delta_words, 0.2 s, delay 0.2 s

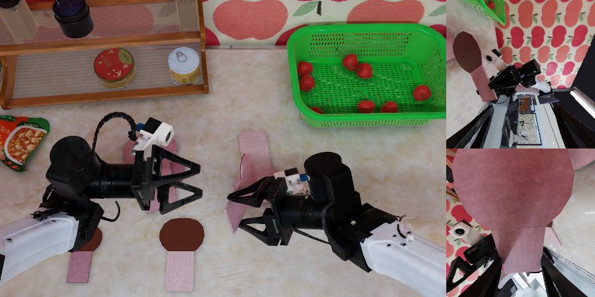R 28 717 261, -88 44 18, 28 79 -55, 58. L -50 627 278, 100 0 -1, 0 -100 1, 93. Camera 848, 0 88 48, 100 0 0

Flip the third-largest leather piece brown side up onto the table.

R left 20 up 85 near 25 tipaway 28 ccw 17 tipleft 21 close 11 L open 1
